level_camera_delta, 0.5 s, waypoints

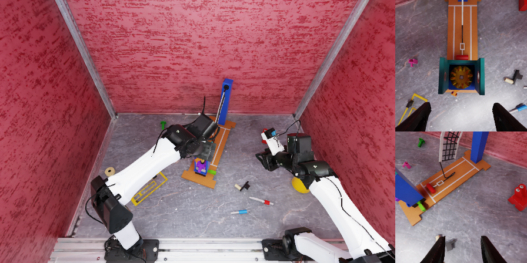R 274 665 435, -35 66 66, 88 -1 47, 41. L 18 638 438, 19 85 49, 93 0 -36, 75. Camera 893, 1 77 64, 100 -1 0

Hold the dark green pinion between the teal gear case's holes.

R537583441496461494499 L425496566503486500462
